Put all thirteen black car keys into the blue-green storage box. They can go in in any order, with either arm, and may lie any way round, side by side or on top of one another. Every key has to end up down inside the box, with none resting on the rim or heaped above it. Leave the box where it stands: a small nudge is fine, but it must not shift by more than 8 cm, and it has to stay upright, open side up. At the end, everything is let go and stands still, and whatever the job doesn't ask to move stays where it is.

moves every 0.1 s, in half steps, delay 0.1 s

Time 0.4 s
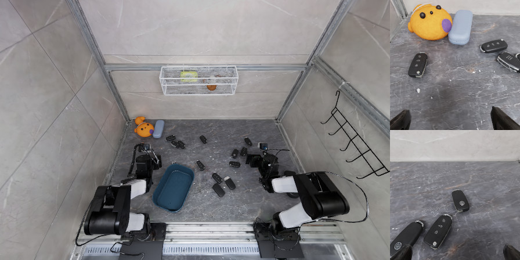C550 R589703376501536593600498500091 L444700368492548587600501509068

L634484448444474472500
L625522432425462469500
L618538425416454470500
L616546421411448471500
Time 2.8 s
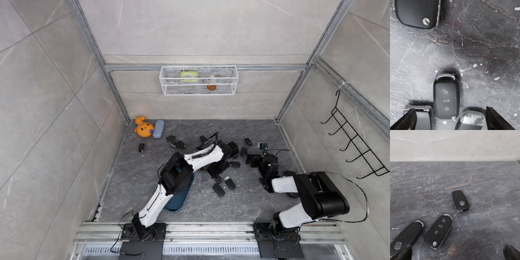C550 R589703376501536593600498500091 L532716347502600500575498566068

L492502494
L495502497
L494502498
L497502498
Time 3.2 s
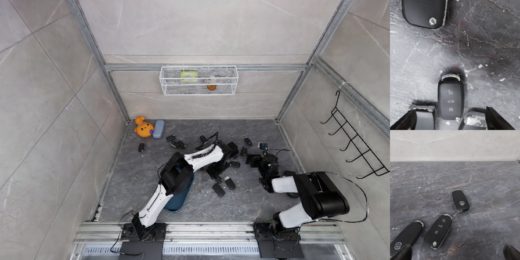C550 R589703376501536593600498500091 L532717346501600499575500567068

L498500499
hold
L501498503
L501498503
L502514504
L502534504501498498500
L504542505
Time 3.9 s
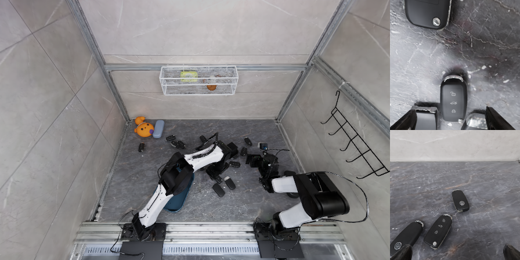C550 R589703376501536593600498500091 L531718345500600498575501567068

L507546507
L513528509
L513514509503498495500
L512504508
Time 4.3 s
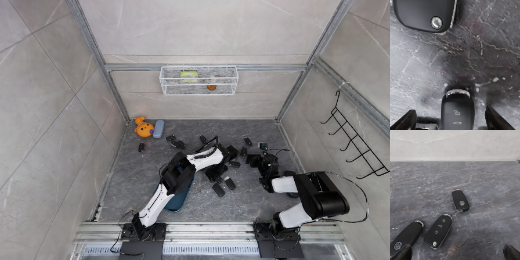C550 R589703376501536593600498500091 L531724345499600498574502567068

L509502508
L508502506
L508502506
L507502504
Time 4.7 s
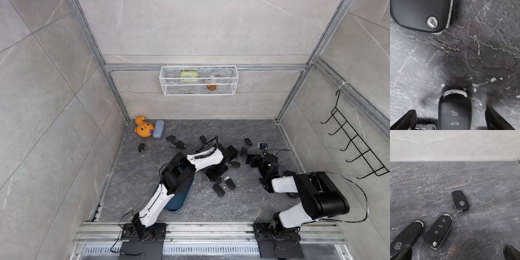C550 R589703376501536593600498500091 L531724345500600499574501567068

L505502503
L502502501
hold
hold
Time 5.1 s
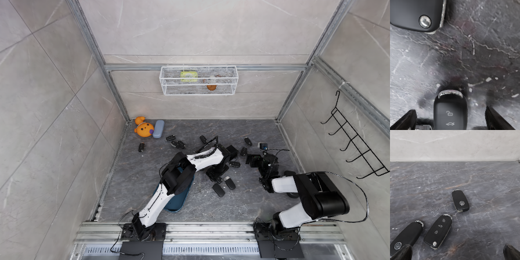C550 R589703376501536593600498500091 L532724346501600499574500567068

hold
hold
L499502497500500500460
L499502497499500502460
L500500500500500500463
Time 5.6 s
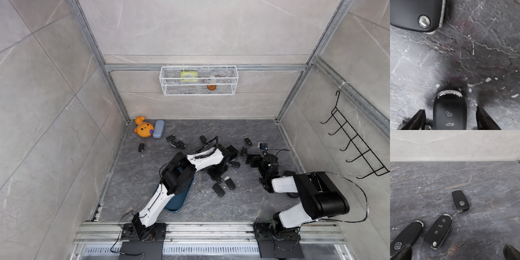C550 R589703376501536593600498500091 L532724346501600499574500567033

L500500500500500500479
L500500500500500500480
L500500500500500500480
L498470499
L498440499
L476394489500514500490
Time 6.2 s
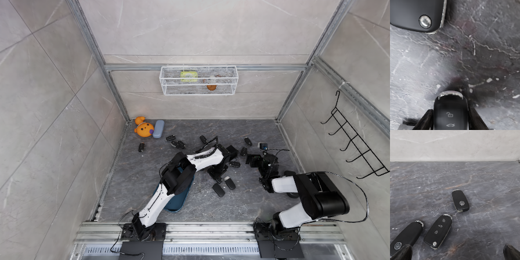C550 R589703376501536593600498500091 L531723346500600499574501567033

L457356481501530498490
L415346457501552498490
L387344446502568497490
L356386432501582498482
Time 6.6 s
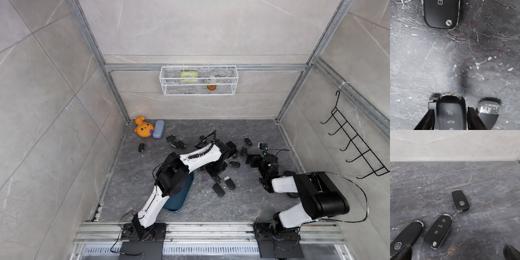C550 R589703376501536593600498500091 L523705340500600498585501553013

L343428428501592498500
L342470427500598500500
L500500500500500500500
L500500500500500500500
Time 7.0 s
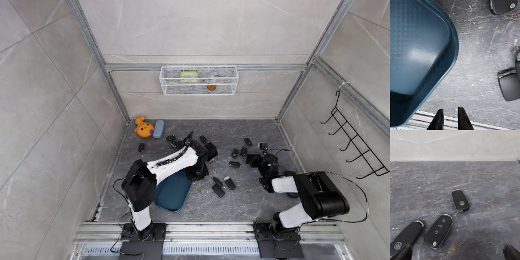C550 R589703376501536593600498500091 L499698328496600494597505522013

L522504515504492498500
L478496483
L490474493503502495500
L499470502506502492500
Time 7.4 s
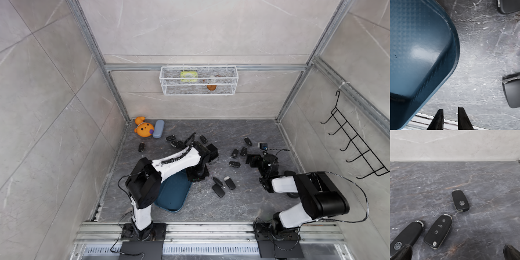C550 R589703376501536593600498500091 L503702330495600493596507526013

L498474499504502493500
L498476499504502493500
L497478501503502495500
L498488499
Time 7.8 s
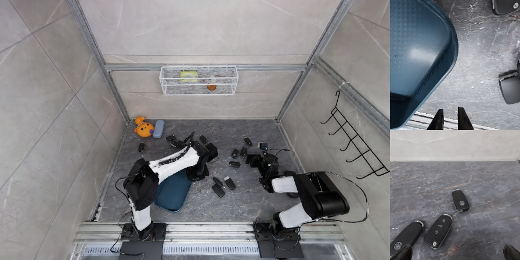C550 R589703376501536593600498500091 L503699330498600495597504526013

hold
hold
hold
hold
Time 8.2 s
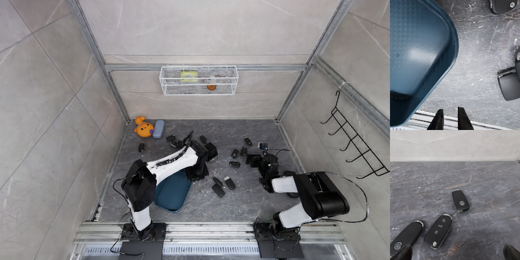C550 R589703376501536593600498500091 L502699329497600495597504525013

hold
L532500514502496501540
L563500525503490499540
L605508542503470499529
L627524544503452502508
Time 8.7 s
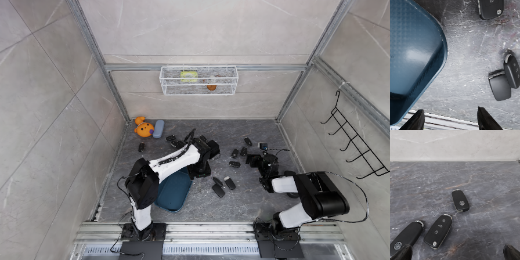C550 R589703376501536593600498500091 L510697334500600497596501529056

L619570534503434502500
L603612526502420501500
L565634515502428501500
L553636519506442499500
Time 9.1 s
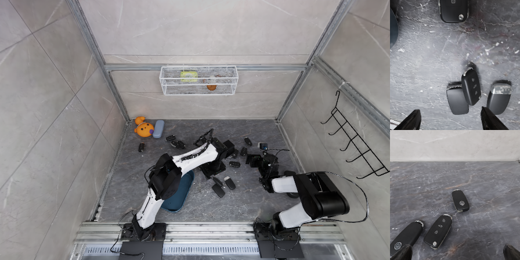C550 R589703376501536593600498500091 L526710339498600497582504557060

L539608514508464496500
L529588510506478494500
L523558506505488496500
L518540502504494498500
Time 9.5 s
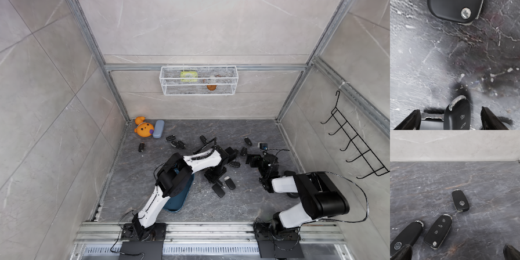C550 R589703376501536593600498500091 L529722341500600499573501568060

L513528499
L508526496
L504526493
L503526492
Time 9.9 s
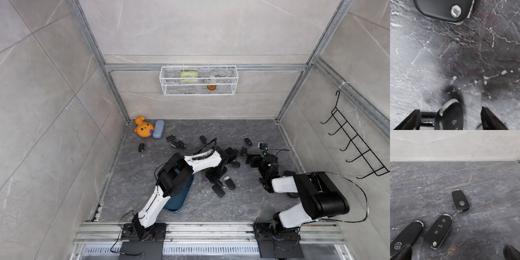C550 R589703376501536593600498500091 L530723342502600500572499569060

L501524491
L499518494
L498508499
hold
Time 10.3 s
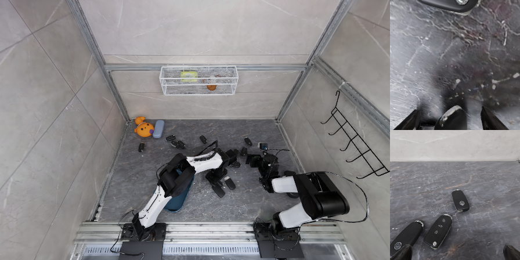C550 R589703376501536593600498500091 L530726341501600499572500569060

hold
hold
L501500503502500501460
L499500502502500501460
L499500502500500500466
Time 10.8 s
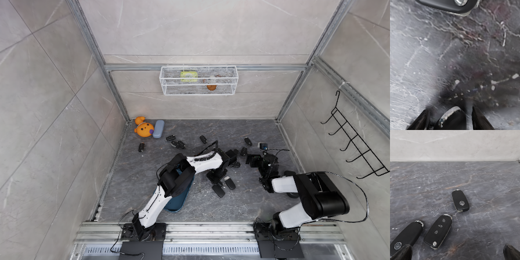C550 R589703376501536593600498500091 L530726341500600500572500569028

L500500500500500500479
L500500500500500500479
L500500500500500500479
L494468498
L489436495
L458390484500522500490
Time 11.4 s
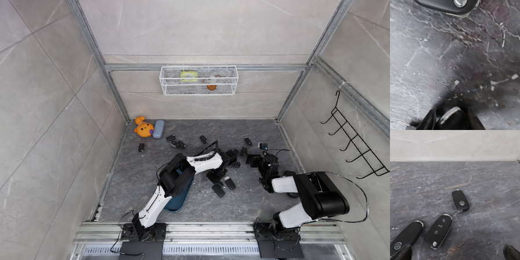C550 R589703376501536593600498500091 L530726341499600499572501569028

L429346474500540500490
L391334461501568496490
L359350448501586496490
L328404440499600502490
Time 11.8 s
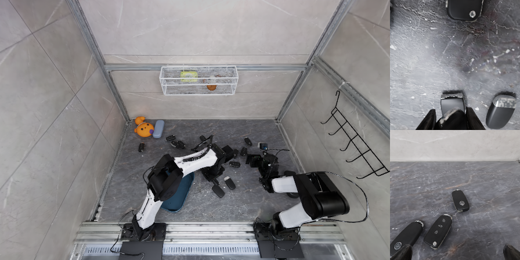C550 R589703376501536593600498500091 L518705335501600500587499550028

L323444436498610503490
L329486435499616502490
L336508440498616499490
L355544450501606496490
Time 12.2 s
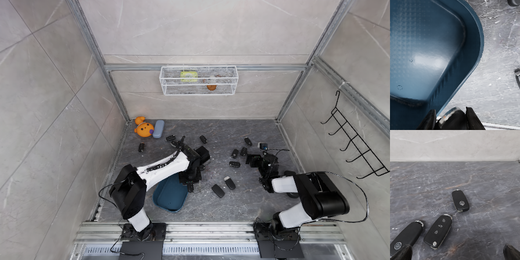C550 R589703376501536593600498500091 L487702323497600496600503503028

L374568461506596492490
L414586478507570490490
L446590495511548488490
L484572516513530487490
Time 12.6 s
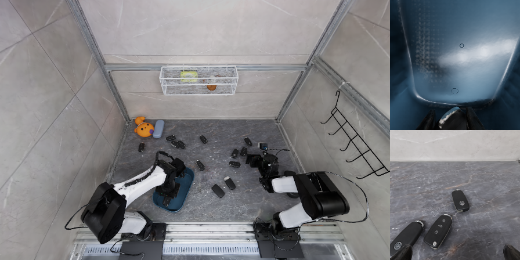C550 R589703376501536593600498500091 L466717313494599491595503470028

L504558527517518485490
L515528532516512487490
L514510529512508489490
L515498524511504491490
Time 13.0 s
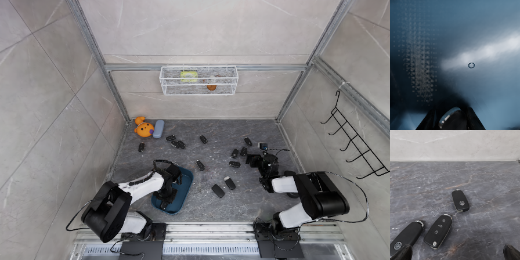C550 R589703376501536593600498500091 L465725314496600495593501463028

L512494518507502493490
L508494513504502493490
L508494510503502495490
L506494509
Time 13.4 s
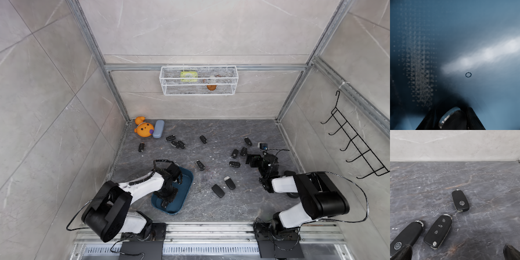C550 R589703376501536593600498500091 L465725315498600497593501462028

L507494507
L506494506
L503494507
L504494505
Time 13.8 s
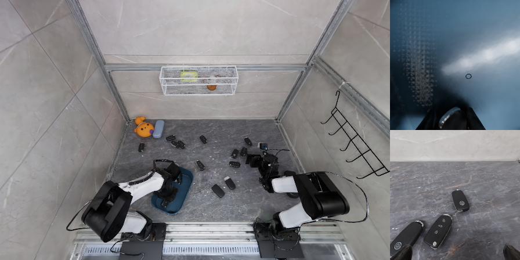C550 R589703376501536593600498500091 L465725316498600497592501462028

L504494505
L504496505
L503498502
hold
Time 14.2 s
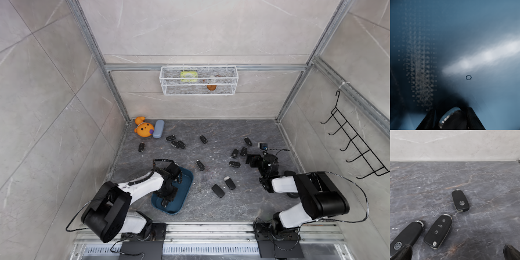C550 R589703376501536593600498500091 L466724316498600498592501462028

hold
L501498498500500500514
L500496500500500500510
L505470503500500500508
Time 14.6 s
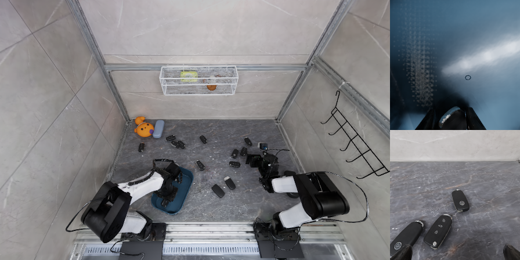C550 R589703376501536593600498500091 L466724316499600499592500462039

L507446507
L528412526497486501500
L544394539494472501500
L566404556491452503530
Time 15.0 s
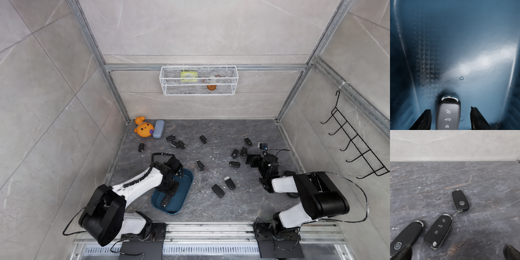C550 R589703376501536593600498500091 L471710324503600504594499466038

L577428564486438507530
L586468570482426509516
L590490578482416509500
L593504584484412506500
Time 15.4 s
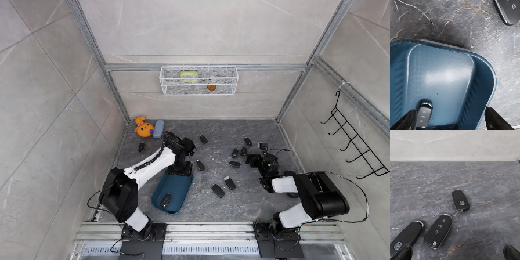C550 R589703376501536593600498500091 L488699342503600504600497495067

L597510589487410505500
L586524580488420507500
L578540570487428508500
L552584540486442510500
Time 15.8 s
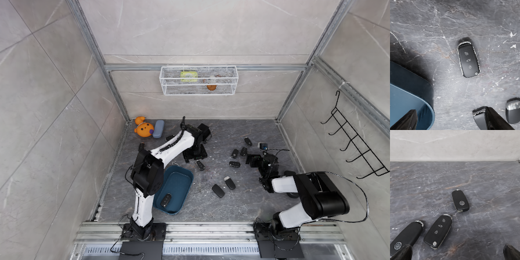C550 R589703376501536593600498500091 L506699361505600505594494534067

L533620520486452510500
L509636497486468510500
L504636493490480508500
L504614493494490506500
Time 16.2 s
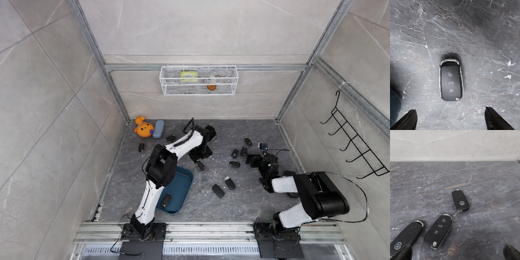C550 R589703376501536593600498500091 L509714364502600500586498551067

L503594495498494503500
L503564495
L500546493
L499536490497498505500
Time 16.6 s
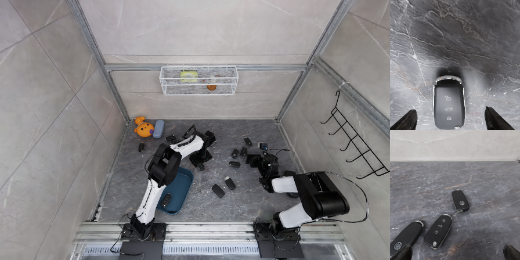C550 R589703376501536593600498500091 L510721365503600502585496552067

L496536488496498507500
L494536484493498507500
L492532483492500509500
L495522487496500507500
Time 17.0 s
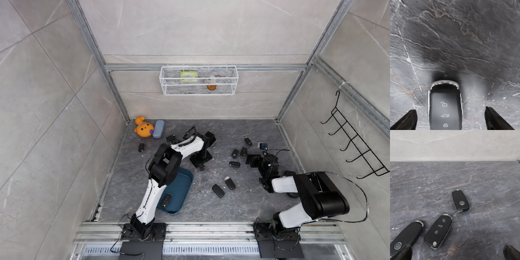C550 R589703376501536593600498500091 L510725364502600500585498553067

L496508492
L497500498
L496498499
L496498499
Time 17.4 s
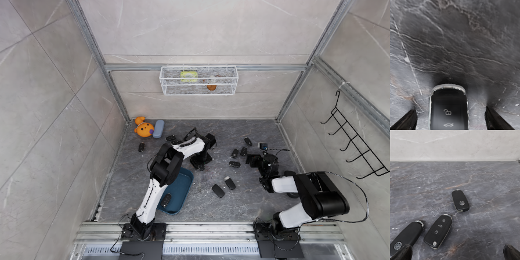C550 R589703376501536593600498500091 L510726363501600499585499553067

L496498499499500502460
L496498499499500502460
L496498499499500502463
L496498499499500502477
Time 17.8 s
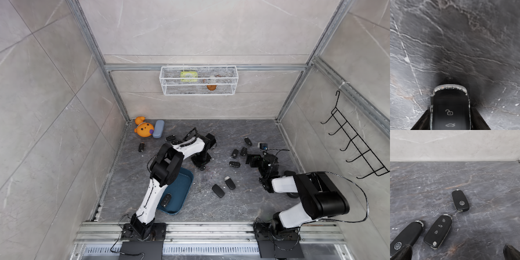C550 R589703376501536593600498500091 L510726363501600499585499553035

L496498499499500502478
L496498499499500502478
L497470501
L499442502
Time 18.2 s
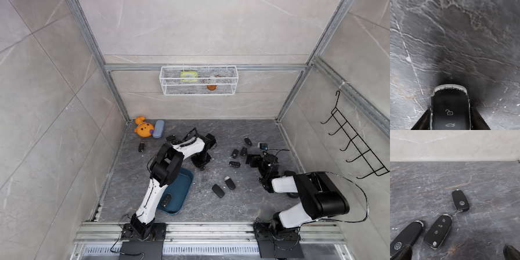C550 R589703376501536593600498500091 L510726363500600498585501553035

L494394494503512499490
L491356484504524498490
L468344447504544498490
L451340419505558496490
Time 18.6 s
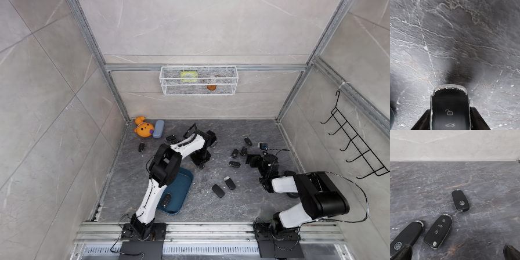C550 R589703376501536593600498500091 L508713361499600497588503547035

L430382383503570495490
L416432364501578498490
L412474359501582498490
L421490370503586495490
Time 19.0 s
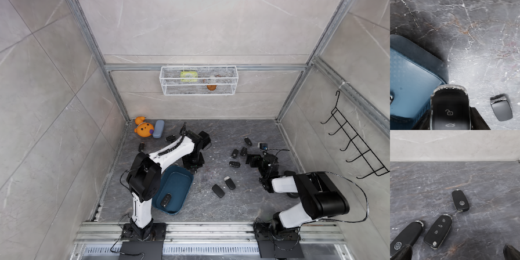C550 R589703376501536593600498500091 L494700338497600494599504515035

L431508384507582490490
L440522392509578487490
L448552405511566488490
L458574419512554486490
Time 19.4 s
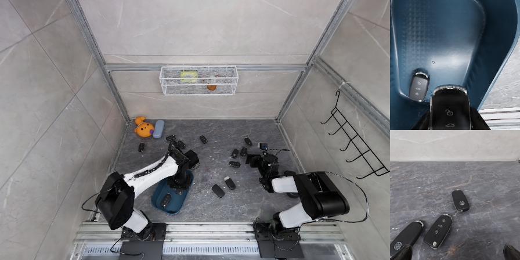C550 R589703376501536593600498500091 L479705315495600493597503477035

L478584451512536486490
L494584477513520485490
L516566506514510483490
L527552518516506484490
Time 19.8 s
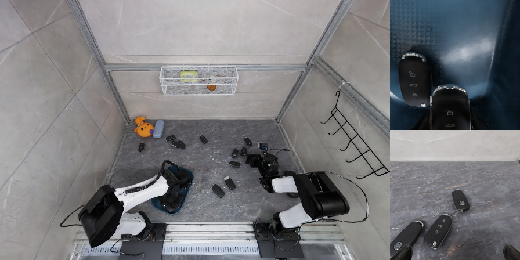C550 R589703376501536593600498500091 L471721304493599492593503465035

L531524526514506483490
L528510523512504486490
L524500518511504488490
L519498515507502490490
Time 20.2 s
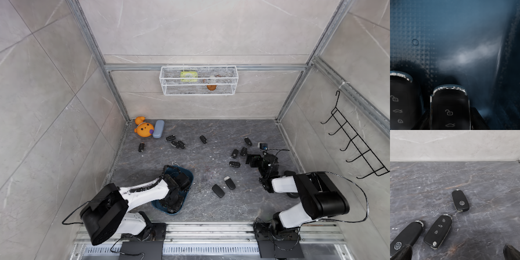C550 R589703376501536593600498500091 L473724306497600496593501464035

L515498510506502492490
L513498509504502493490
L510498507504502493490
L507498504
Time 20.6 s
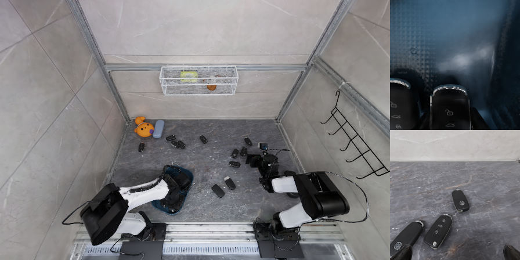C550 R589703376501536593600498500091 L474724307499600497593500463035

L506498502
L504496501
L503496499
hold
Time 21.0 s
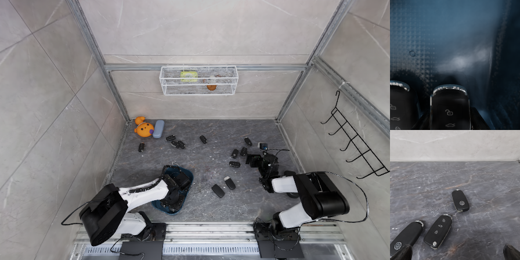C550 R589703376501536593600498500091 L474724307500600498593500463035

hold
hold
hold
L500498500500500500514
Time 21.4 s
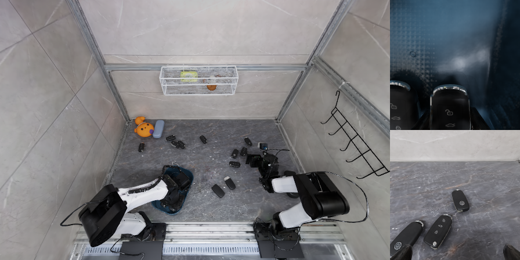C550 R589703376501536593600498500091 L474724307500600499593500463035

L500498500500500500510
L502466501500500500508
L502438501
L503394502499488502500
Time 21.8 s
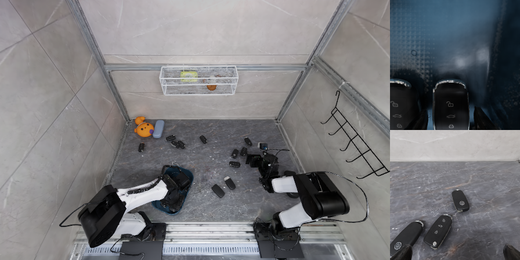C550 R589703376501536593600498500091 L475721307501600499593499462045

L500370500498474503500
L517390500494462506523
L533422498489454509523
L577466508488438511513
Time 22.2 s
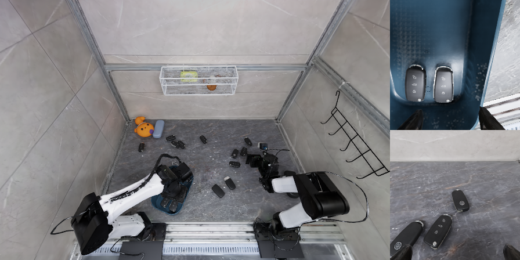C550 R589703376501536593600498500091 L481701311505600503596496473067

L612492523488422511500
L643500538493408507500
L655500549498400503500
L660510552499398502500
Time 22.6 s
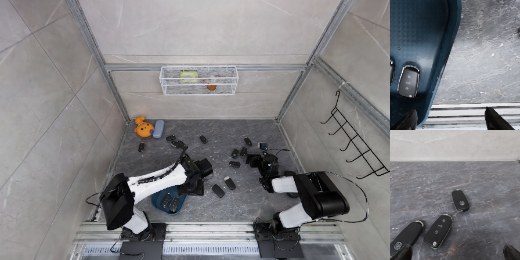C550 R589703376501536593600498500091 L504700316501600499600499508068

L655522549499400502500
L632562541497414505500
L611594532496426507500
L569614520496448507500
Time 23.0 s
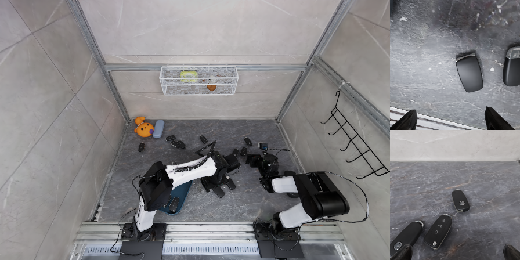C550 R589703376501536593600498500091 L528707324501600500589499547068

L545618516498466503500
L524594511500480500500
L513578506500488500500
L505554503499494502500
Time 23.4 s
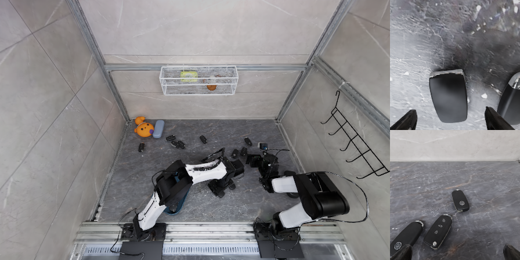C550 R589703376501536593600498500091 L534721326501600500582499557068

L502538501
L498526499
L494524498497496505500
L492524497497496505500
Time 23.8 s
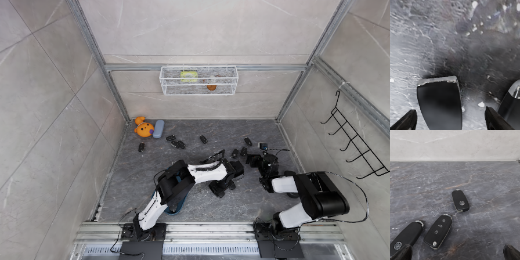C550 R589703376501536593600498500091 L535723327502600501582497558068

L491524496496496507500
L491522496497498505500
L492514497
L494506498
